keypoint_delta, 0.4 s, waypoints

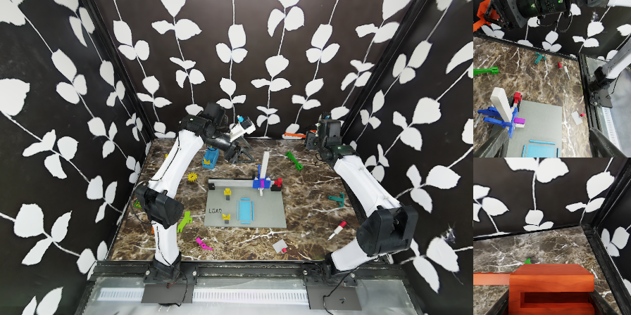R 353 587 594, 20 52 83, 98 -4 -21, 60. L 51 521 443, 88 47 -10, 4 -29 -96, 73. Camera 883, 1 77 63, 100 -1 0

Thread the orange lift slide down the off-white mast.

R463447457502452512423441547 L500500500500498495500501504
